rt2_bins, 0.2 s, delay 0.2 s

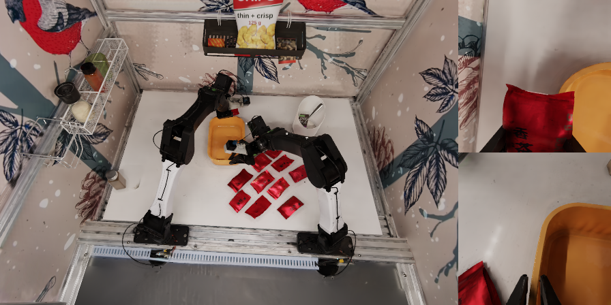R 307 57 65, -18 75 -63, 97 23 -1, 10. L 551 88 101, 46 -21 -86, -88 -20 -43, 45. Camera -188 40 974, 51 3 -86, 6 -100 0

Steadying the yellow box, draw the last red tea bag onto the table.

0 128 128 128 128 128 128 237 128 128 127 128 128 128 130
